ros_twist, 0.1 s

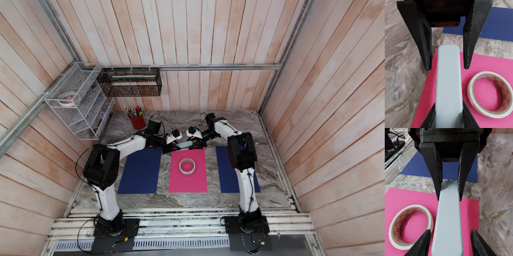R 397 -45 99, -17 84 -51, 98 18 -3, 53. L 384 23 98, 12 -80 -59, -99 -17 2, 27. Camera -135 -60 890, 64 0 -77, -2 -100 -1

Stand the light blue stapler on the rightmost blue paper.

right_twist: {linear: {x: 0.000, y: 0.000, z: -0.003}, angular: {x: 0.00, y: 0.00, z: 0.00}}
right_gripper: {position: 0.054}
left_twist: {linear: {x: 0.000, y: 0.000, z: 0.000}, angular: {x: 0.00, y: 0.00, z: 0.00}}
left_gripper: {position: 0.000}
